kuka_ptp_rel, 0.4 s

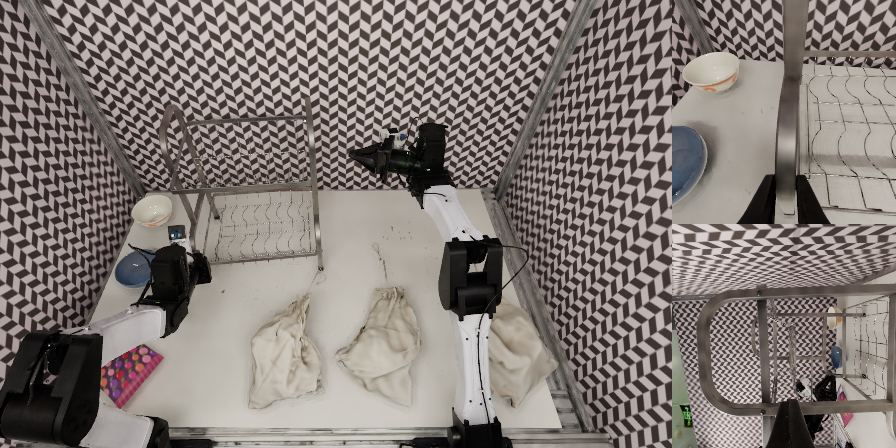R joints 5 136 123 12 -69 90, 587 -98 296, 29 96 -2, -4 -1 -100, 0. L joints -7 85 35 23 -14 -6, 416 300 124, 88 15 -45, 16 -99 -1, 13. Camera -112 -52 889, 63 0 -78, -1 -100 -1

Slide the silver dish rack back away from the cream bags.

L: PTP_REL {A1 1.10, A2 2.15, A3 1.79, A4 0.56, A5 1.86, A6 0.94}
L: GRIP(0.0)
